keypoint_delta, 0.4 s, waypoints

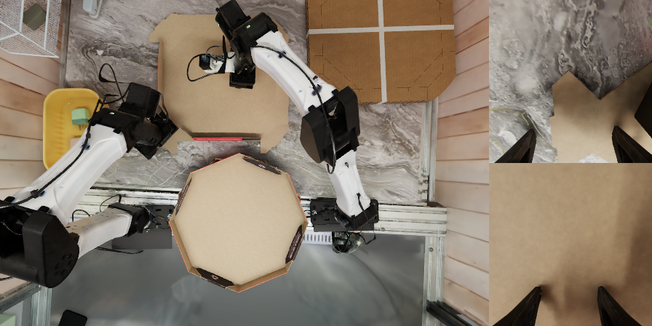R -22 723 275, -19 98 1, 3 -1 100, 59. L -247 723 89, 1 100 3, 69 -3 73, 75. Camera 739, 0 100 2, 100 0 0

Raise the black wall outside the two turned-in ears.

R497515498498499492501501501 L505503506508498504500501500
